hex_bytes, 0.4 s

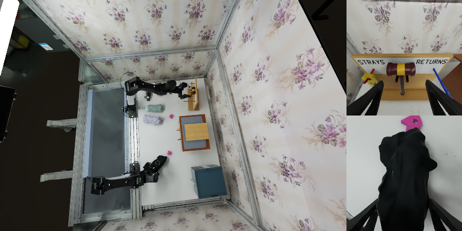R -167 1241 -108, 28 90 33, 75 1 -66, 88. L 131 1085 518, 97 26 0, 0 -1 -100, 82. Camera 1279, 0 96 27, 100 0 0

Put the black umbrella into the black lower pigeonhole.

7F57FB80280080080001A7FBA0D6B87D7764816154
